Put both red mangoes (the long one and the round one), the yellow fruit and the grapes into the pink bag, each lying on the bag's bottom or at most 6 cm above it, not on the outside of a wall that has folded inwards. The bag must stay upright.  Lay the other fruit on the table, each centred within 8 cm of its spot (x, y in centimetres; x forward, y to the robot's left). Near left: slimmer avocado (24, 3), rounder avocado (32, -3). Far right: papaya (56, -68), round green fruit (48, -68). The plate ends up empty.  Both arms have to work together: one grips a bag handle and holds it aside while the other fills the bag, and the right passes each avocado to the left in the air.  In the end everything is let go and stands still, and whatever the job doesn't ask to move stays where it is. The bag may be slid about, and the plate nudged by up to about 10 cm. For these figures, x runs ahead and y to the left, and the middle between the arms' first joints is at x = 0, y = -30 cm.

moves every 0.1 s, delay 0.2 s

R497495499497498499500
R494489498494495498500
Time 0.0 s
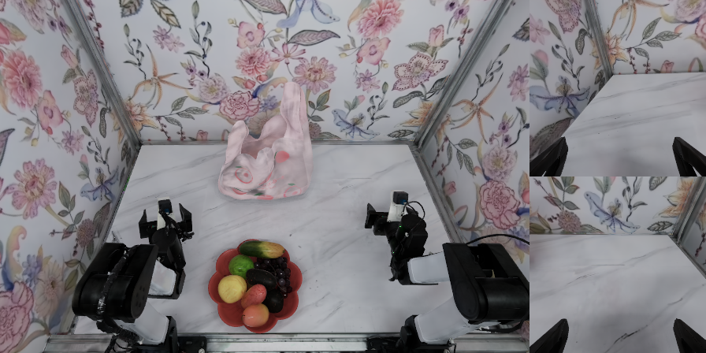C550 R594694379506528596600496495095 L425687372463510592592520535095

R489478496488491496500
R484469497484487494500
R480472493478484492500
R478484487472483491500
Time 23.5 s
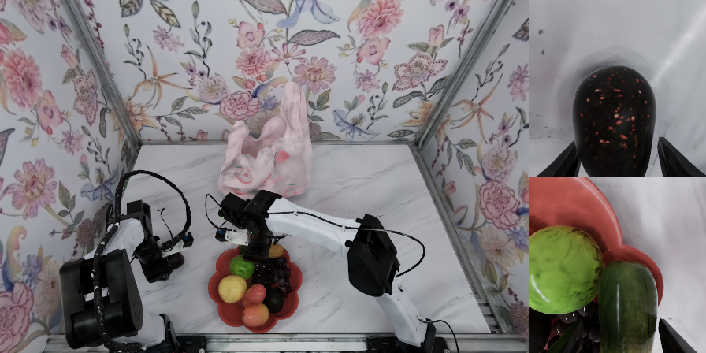C550 R497701344501599511515489598064 L425713336503600501551500414068

R501503500500499499488
R500501499500499500488
R500499498499500500488
R500500498499500500488
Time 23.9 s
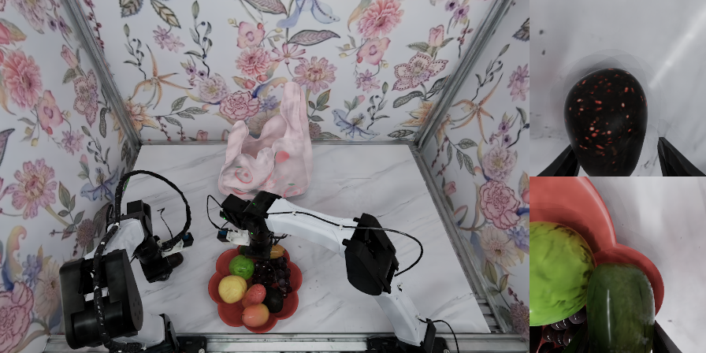C550 R498703345502599511515488598050 L425713336503600501551500414068

R500499498499500500488
R500499498499500500494
R500499498499500500494
R500499498499500500494
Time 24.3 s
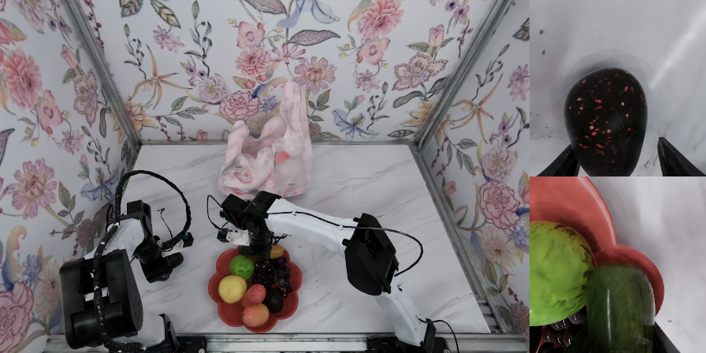C550 R498703345502599511515488598048 L425713336503600501551500414068

R500500498499500500504
R501500499
R501499499
R500487498 L500489499
R500475497 L500478499
R500455497 L501456502501500499500
R500441497501500501500 L502437506504500499500
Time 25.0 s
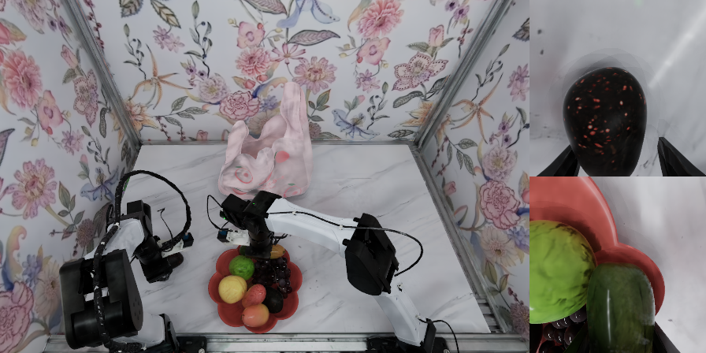C550 R498701344503599510515490598048 L426712334503600499551498414068

R515442506503501502500 L510428511508500495500
R532450514504501501500 L519429511509500490500
R544472519503500497500 L525445509509500487500
R547478528503500498500 L527457509509500486500
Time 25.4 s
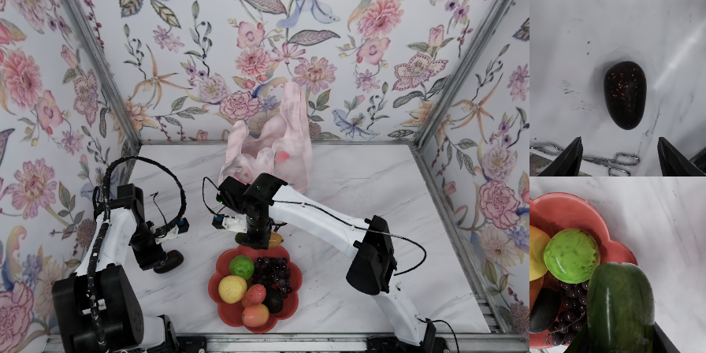C550 R498686345499599512515489598048 L426692340504599509551506414068

R543484530504499498500 L527465510509500486500
R530487522504498499500 L522472510508500489500
R528489522506497500500 L521470514510500489500
R530488524507497501500 L522468516512500489500
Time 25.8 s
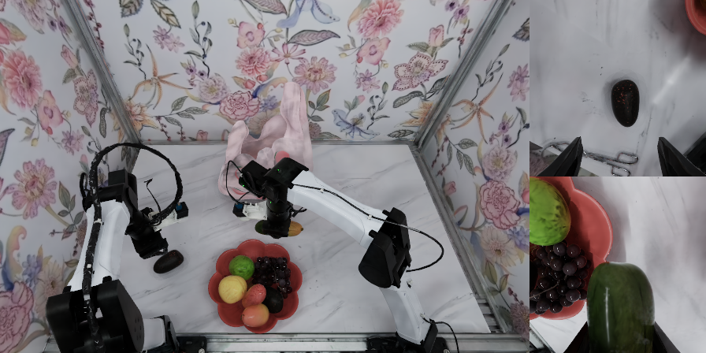C550 R512684354504600509517490598048 L432682343516597517551506414068

R534486529509498502500 L524462519514500488500
R526483529510498504500 L520467516513500490500
R526484531510498504500 L521466517513500490505
R526487531510497503500 L522466517513500489505
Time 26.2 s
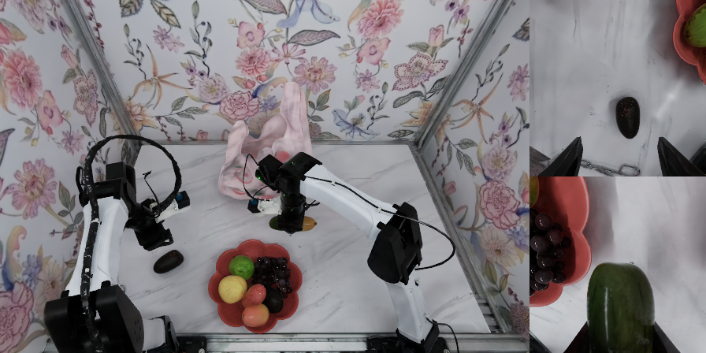C550 R523686359506599508517491598049 L437675348525594525552509415068

R530489533510498502500 L524460521515500488500
R525488528510498502500 L520465518513499490500
R526486530511498502500 L520464519514499490500
R528486531511497502500 L521462520515500489500
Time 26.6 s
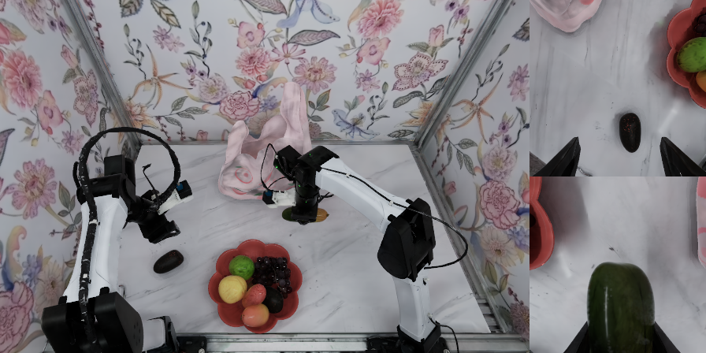C550 R532687367505599510516489598049 L442668351533589533553511416072

R532486534511498502500 L522458523517500488500
R527486529510498502500 L519462521516500490500
R527486529510498502500 L520461521516500490500
R528487529510497502500 L521458521517500489500
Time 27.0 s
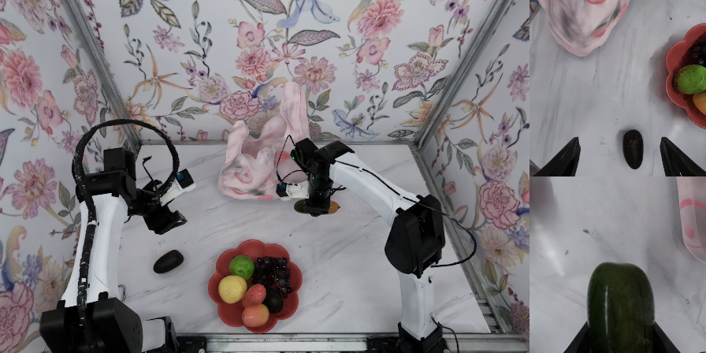C550 R542688375505599513517486598049 L446661355540582540555514418072

R532487532510497501500 L522454524519500488500
R526486527510498501500 L518458520517500490500
R527487528510498501500 L519457521517500490505
R527488529510498501500 L520454521518500489505
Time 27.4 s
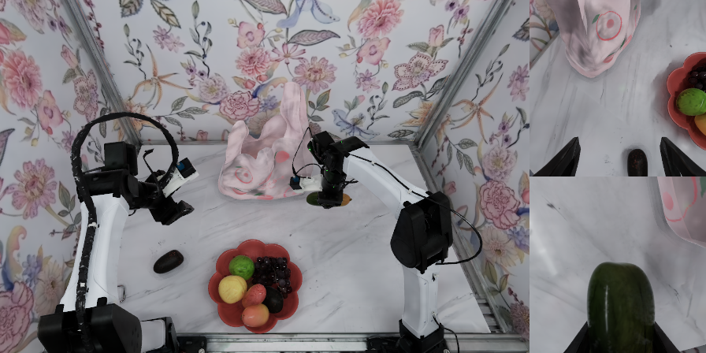C550 R552689382505599516516484597049 L451655360547574548557516419072

R531490532509498501500 L523451523519500488500
R526491528508498501500 L519455519518500490500
R526493530508498501500 L519453520518500490500
R525495533508497501500 L519450521519500489500
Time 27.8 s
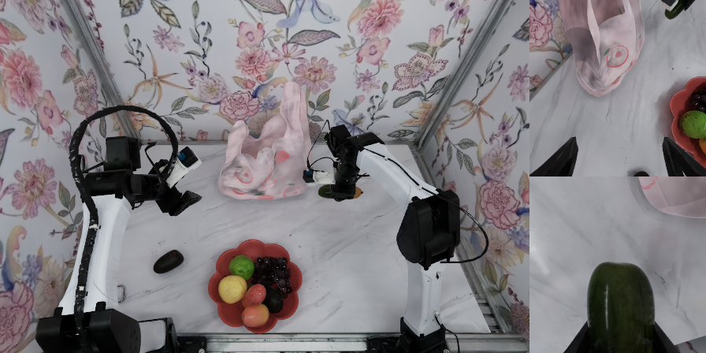C550 R562688388505598519516481597049 L456648365553565555559519422076

R528497537508497501500 L522447522520501488500
R524497532507498500500 L518451518519501490500
R526496532508498500500 L517451517519501490500
R526495533508498500500 L517451517519500490500
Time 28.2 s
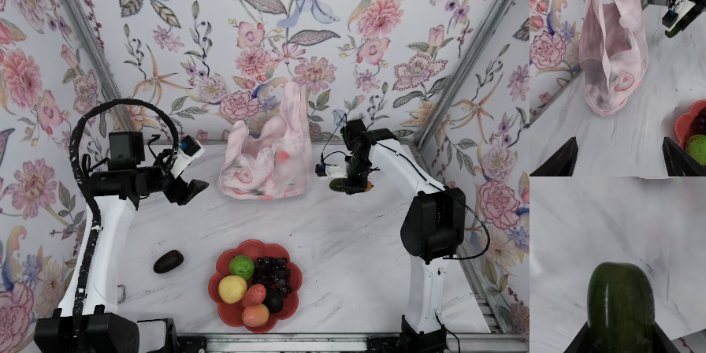C550 R571689395505598521516478596049 L461641370558554561561521424076

R530495537508498500500 L519449518519501489500
R525495532507498500500 L516455514517501491500
R528497531507499500500 L514458512516501492500
R528497530507498500500 L513461511515500492500
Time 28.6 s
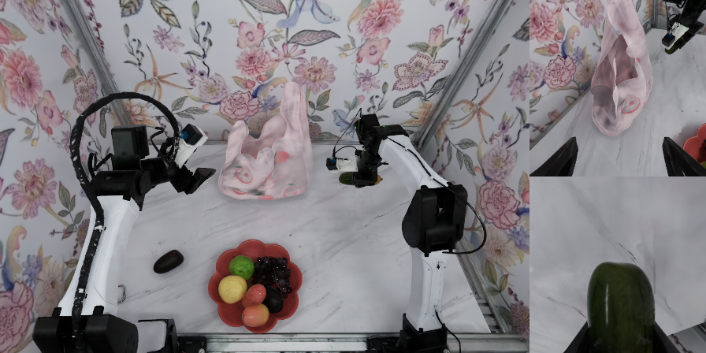C550 R580690403505597524516475596049 L465633374561543566563523426076

R531496535507498500500 L514462511514500492500
R526496529507498500500 L511467509512500494500
R528497528506499499500 L507474507510500496500
R528498527506498499500 L504479505508500497500
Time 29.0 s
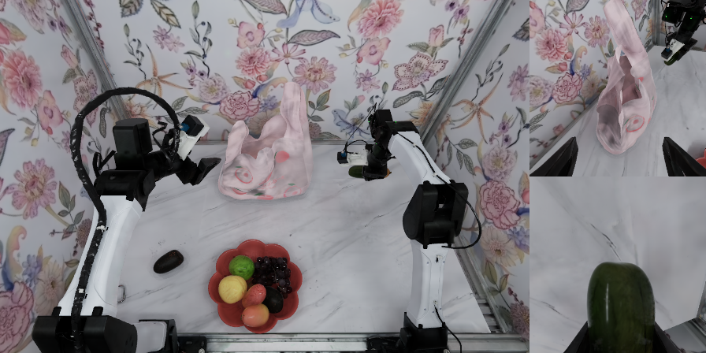C550 R590691412505596528516472595049 L468627376564534569565525428076

R532497533508498499500 L503481504508500498500
R526498524506498499500 L503483504507500498500
R528504522507499499500 L503484503507500499500
R527508524508499499500 L503485503507500499500
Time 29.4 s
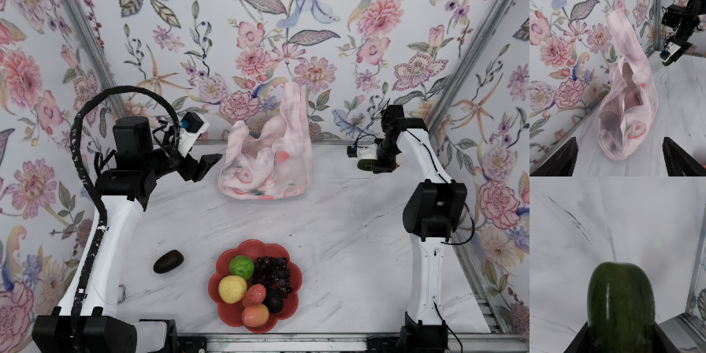C550 R599692419505595532515468593049 L469626377564532570565525429076

R525509526509499499500 L503486502506500499500
R521520526507499499500 L501489502504500499500
R517526523505499499500 L500493501
R509529519503499499500 L500495500
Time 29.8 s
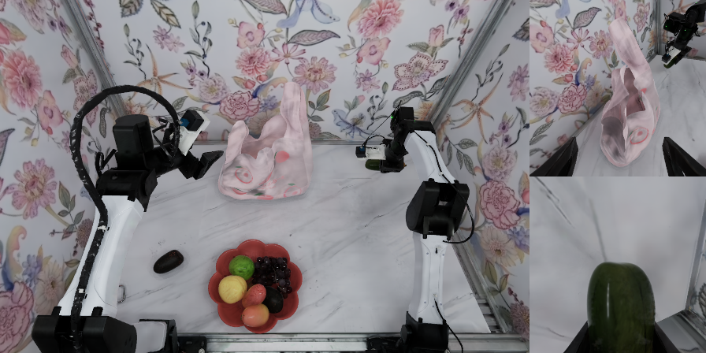C550 R606698422505594533515467593049 L469624378564528571565528430076

R504530516502499500500 L500496500
R503526514504499500500 L499497499
R503524512505499500500 L500497499
R503514511505500499500
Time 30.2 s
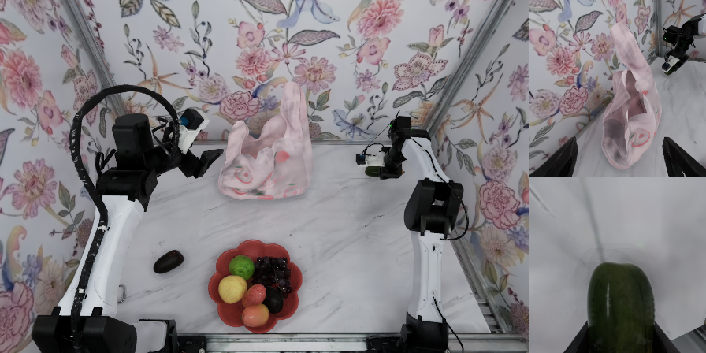C550 R608710424504595530514470594049 L469623378564527571566528430076

R503503511506500499500
R503503510505500498520
R503503508504501498520
R503501507503500498513
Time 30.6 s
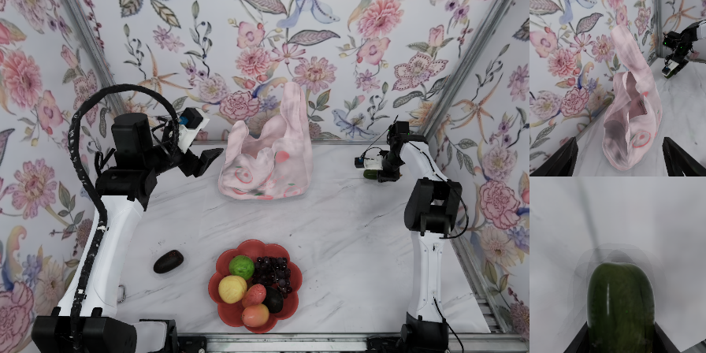C550 R608713425503595531514468594055 L469622378564527571566528430076

R503500506503501498500
R503500506503501498500
R503500505503501499500
R503489501
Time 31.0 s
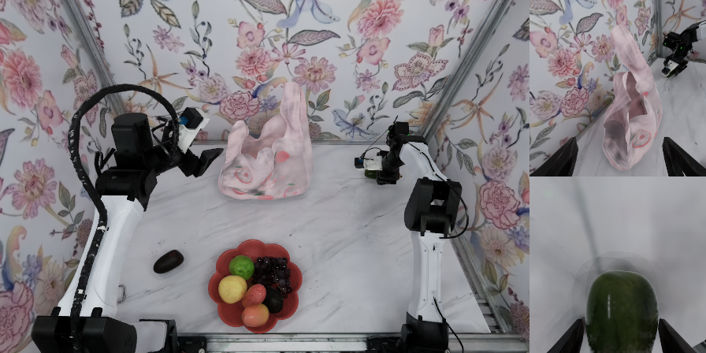C550 R608713426503595532514468594067 L469622378564527571566528430076

R502478495
R498466487501500499500
R494454481
R493445480502499499500
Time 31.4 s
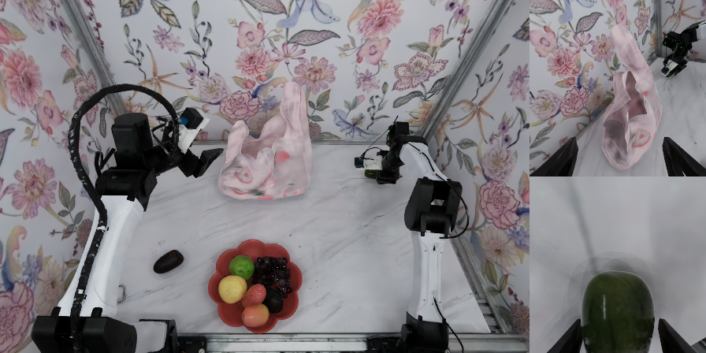C550 R608713425503595533514467593067 L469622378565527571566528430076

R486443478504497499500
R477450475503495499500
R468459471502494500500
R462467473502492500500
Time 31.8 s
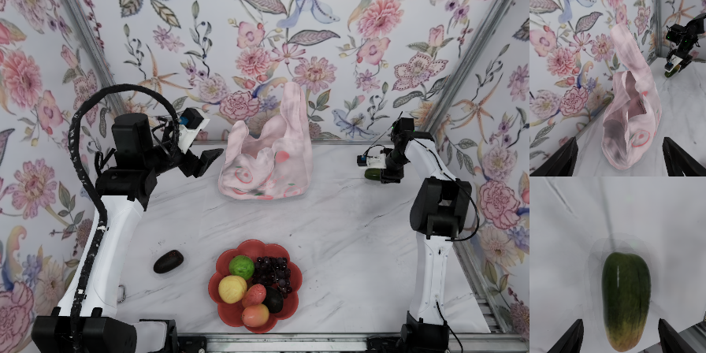C550 R606703417503595531513469594067 L469622378565528571566528430076

R460473473502492500500
R461476474503492500500
R471477484504495501500
R472476485505495501505
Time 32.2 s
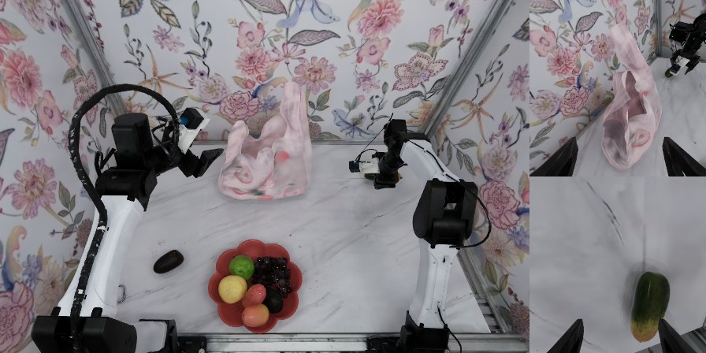C550 R594699407500596527505473596067 L469622378564528571566528430076

R470476484505495501505
R464477477504494502500
R469476483504495502500
R469475484505495502500
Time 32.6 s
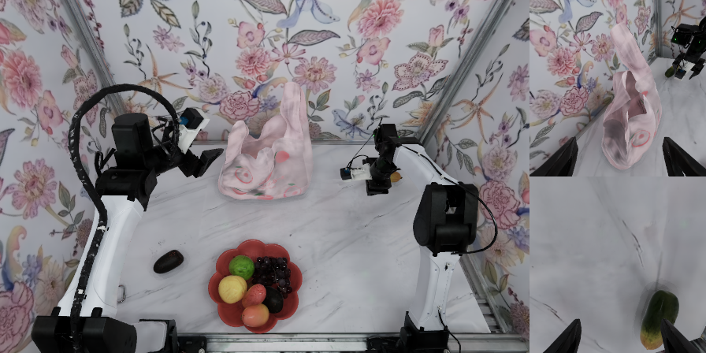C550 R585698400498597526498474597072 L469622378564528571566528430076

R469477481504496503500
R464480474502495503500
R469479481503496503500
R468479481503496503500
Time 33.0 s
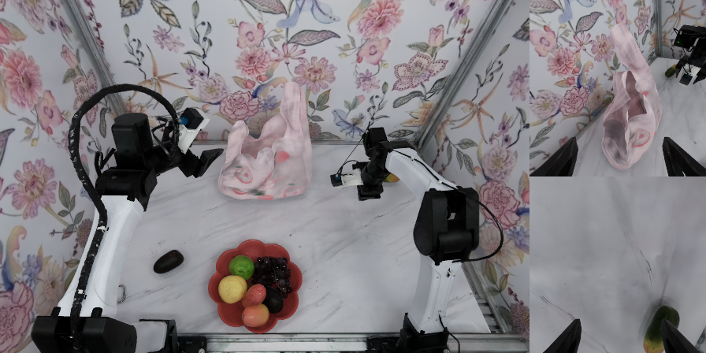C550 R575696394496597525491475596072 L469622378564528571566528430077

R469481478502496503500
R464482472502495503500
R470481478502496503500
R470480478502496503505
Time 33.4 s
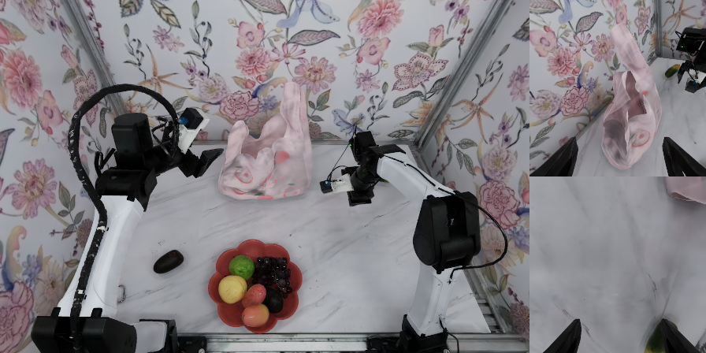C550 R565695388493597524485475596072 L469622378564527571566528430077

R469481477502496504505
R464482471501495503500
R470483476501496503500
R471482476501497503500
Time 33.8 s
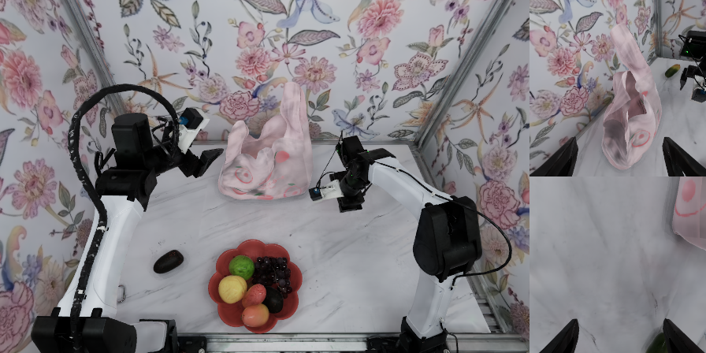C550 R555693381490597523479475594076 L469622378564527571566528430077

R472483474500497503500
R467484469499496503500
R472484474500496503500
R473484473500497503500
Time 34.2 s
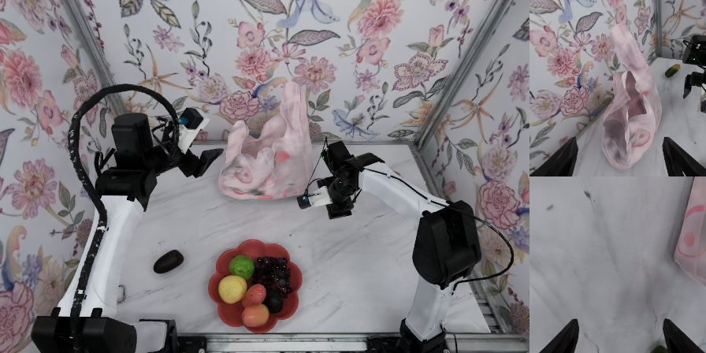C550 R545692375488597522473476593076 L469622378564527571566528430077

R473484472499497503500
R467483468499495503500
R473484474500496503500
R474482475500497504505
